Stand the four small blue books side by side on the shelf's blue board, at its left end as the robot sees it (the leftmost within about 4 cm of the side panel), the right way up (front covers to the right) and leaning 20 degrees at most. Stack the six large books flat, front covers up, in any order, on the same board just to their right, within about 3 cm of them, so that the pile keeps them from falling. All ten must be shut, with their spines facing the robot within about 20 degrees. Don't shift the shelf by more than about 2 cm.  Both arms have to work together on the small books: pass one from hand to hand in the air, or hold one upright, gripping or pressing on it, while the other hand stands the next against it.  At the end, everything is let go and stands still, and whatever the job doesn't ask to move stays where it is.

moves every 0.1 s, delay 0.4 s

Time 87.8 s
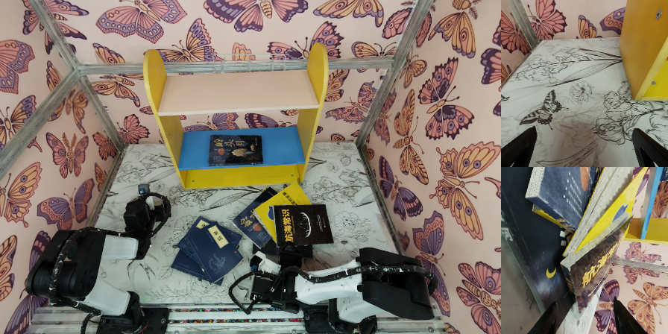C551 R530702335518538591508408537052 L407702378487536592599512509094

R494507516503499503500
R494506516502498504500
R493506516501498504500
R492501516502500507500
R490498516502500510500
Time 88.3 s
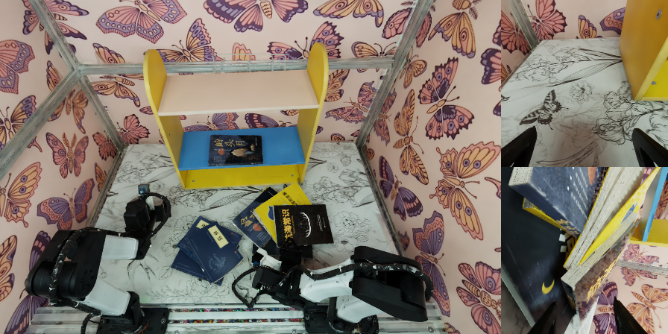C551 R531705340519535592507406534052 L407702378487536592599512509094

R490501512501499509500
R491507508499499506500
R491508505498498504482
R492506504498498505482
R491502504499498506490
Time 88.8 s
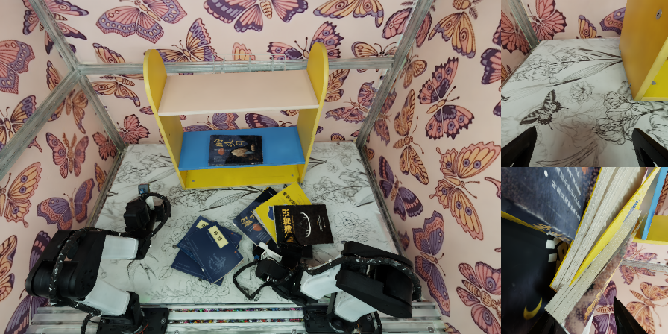C551 R532705344521531593511405530052 L407702378487536592599512509094

R492502503499498506500
R492502503499498505500
R492503503499498505500
R498492502503499503494
R504482501507501500494
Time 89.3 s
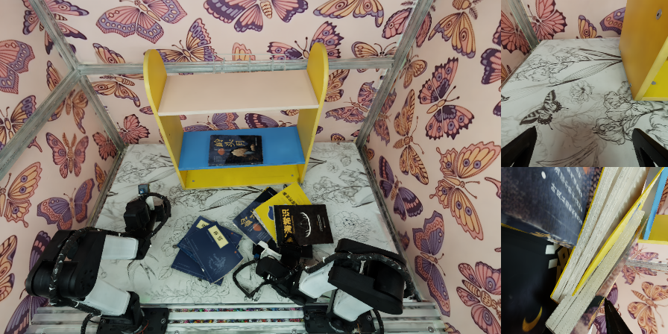C551 R532707345521531593510405530035 L407702378487536592599512509094

R505474499509501499484
R505469499510502498487
R505471499510502501485
R504478498508501503490
R504487498505501502484
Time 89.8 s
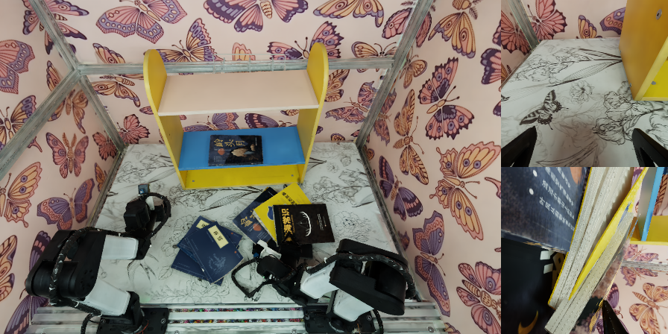C551 R531704345519529594513404527025 L407702378487536592599512509094

R501494498502500501486
R500496498502500500487
R500496498502500500487
R500496498
R499496499
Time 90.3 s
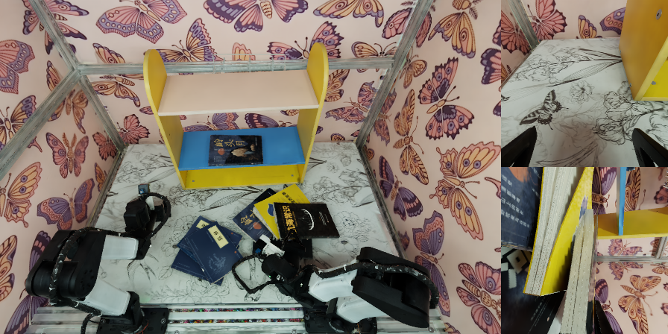C551 R533696345521521596516403518014 L407702378487536592599512509094

R499496499
R499496499
R499497500
R500498500
hold
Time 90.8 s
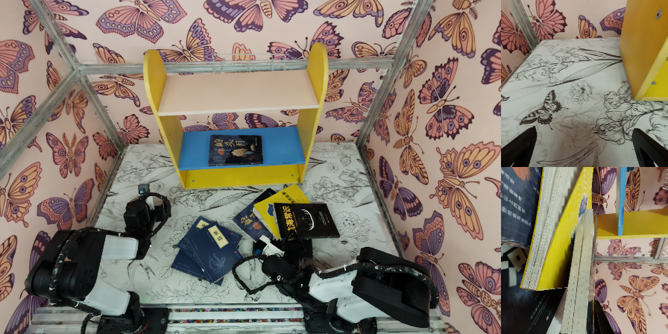C551 R533696345521520596515403517014 L407702378487536592599512509094

hold
hold
hold
R497484504501501495490
R494467508503501490490
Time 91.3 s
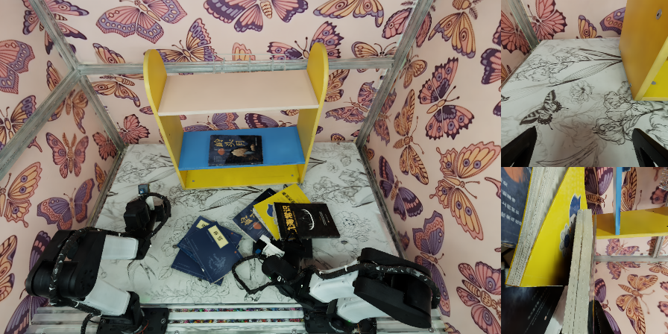C551 R533695345521519596516403516014 L407702378487536592599512509094

R485454512505503490490
R478449515506504492490
R473457515505505492490
R470466514504505490490
R470475512503505489490
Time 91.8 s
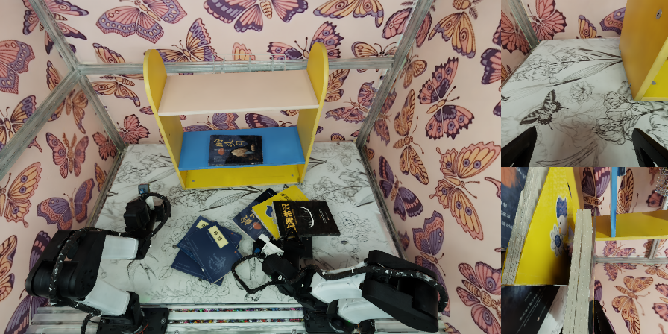C551 R530689346520516597513402514014 L407702378487536592599512509094

R468477512503504491490
R466474512504504494490
R466472512504504496490
R463474513504503496490
R462476514504503496490
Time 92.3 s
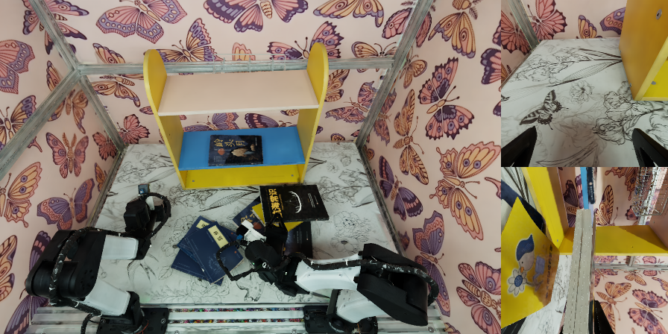C551 R517677351523510597505401509014 L407702378487536592599512509094

R463480513504503496490
R461482514504503497490
R460483515504502499490
R461485515504502500490
R460489515503502499490
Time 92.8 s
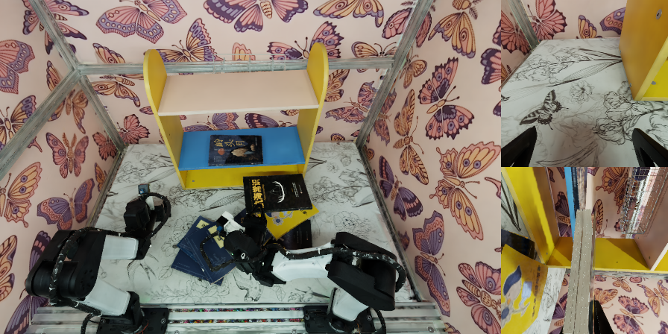C551 R502671356524505597499400505014 L407702378487536592599512509094

R460491515503502499490
R461493515
R472494511502500499490
R477494509502500500490
R479495508502500502490
